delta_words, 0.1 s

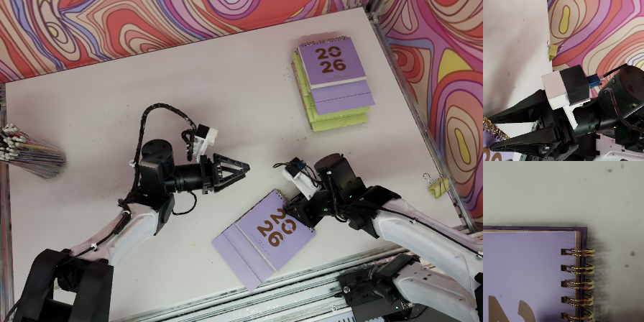R 125 769 114, -57 82 6, 67 43 60, 31. L -1 662 174, 98 15 15, 15 -99 0, 59. Camera 790, 0 96 29, 100 0 0

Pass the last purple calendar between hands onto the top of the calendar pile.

R left 3 down 4 near 5 tipnear 1 close 8 L open 1
